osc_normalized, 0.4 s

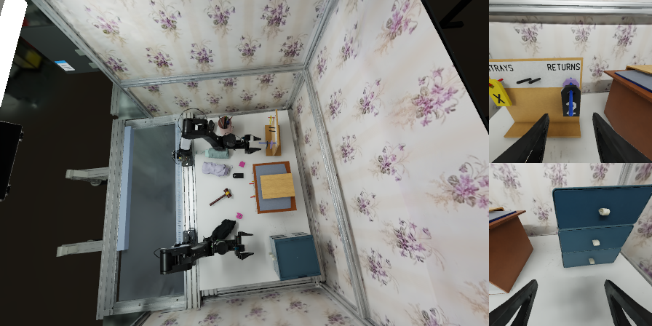R 368 -310 124, 98 -8 -20, -9 -100 -3, 89. L 483 256 158, 100 -10 -1, -10 -100 0, 59. Camera 352 -168 1279, 3 27 -96, 99 -11 0

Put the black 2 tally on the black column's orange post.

[0.000, 0.000, 0.000, 0.000, 0.000, 0.000, -1.00, 0.042, -0.006, 0.001, -0.010, -0.001, 0.001, -0.34]
